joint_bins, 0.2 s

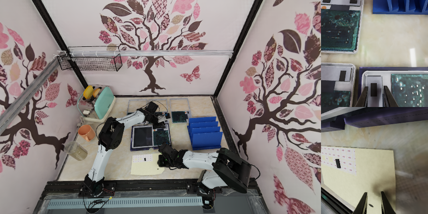R joints 56 78 26 -8 -10 57, 135 -53 20, 14 50 -86, 8 -87 -49, 19. L joints -35 134 104 -31 30 42, 396 -87 45, 4 -64 -77, -100 -6 0, 21. Camera -127 -62 892, 64 0 -77, -2 -100 -1

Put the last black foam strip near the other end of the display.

129 128 128 128 128 129 51 127 107 93 141 126 123 62
